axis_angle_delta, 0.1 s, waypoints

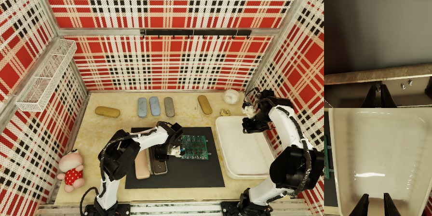R 314 -361 174, 16 2 -99, 9 -100 0, 20. L 247 69 30, -1 10 -99, -100 1 1, 9. Camera -128 80 895, 64 -3 -77, -2 -100 1

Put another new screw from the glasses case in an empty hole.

right position: 0.0 0.1 0.0; rotation: -0.85 0.36 -0.39 0.3; gripper: 2.0
left position: -0.2 0.3 -0.9; rotation: 0.47 -0.05 0.88 0.8; gripper: 0.9
